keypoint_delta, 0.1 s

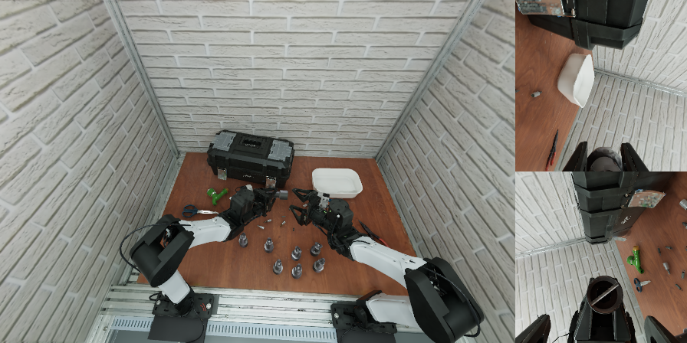R 135 671 422, -67 19 71, -4 96 -29, 81. L 61 688 464, 69 23 68, 2 -95 30, 25. Camera 870, -1 77 64, 100 1 0

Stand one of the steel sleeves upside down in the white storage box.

R491502510501501498502494503 L500500500499524492501476508
